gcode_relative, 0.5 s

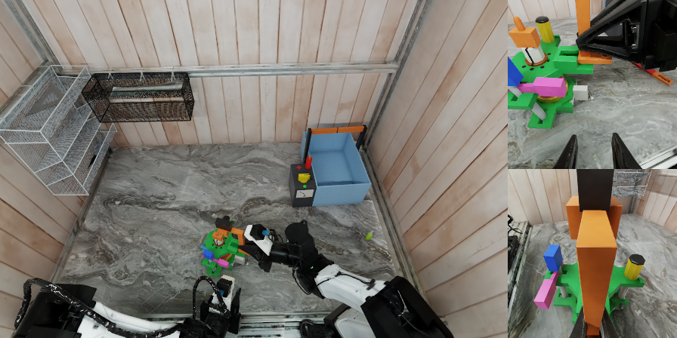R 219 -51 148, 33 91 -25, 94 -34 0, 12. L 103 -19 114, 86 -30 -42, -33 -94 0, 32. Camera -115 -96 903, 63 1 -78, -2 -100 -3

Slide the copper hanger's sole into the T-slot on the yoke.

T1 G91 G1 X2.5 Y0.7 Z-0.1 A-0.2 B0.1 C-0.8 S0.0
T2 G91 G1 X0.0 Y0.0 Z0.0 A0.0 B0.0 C0.0 S32.3
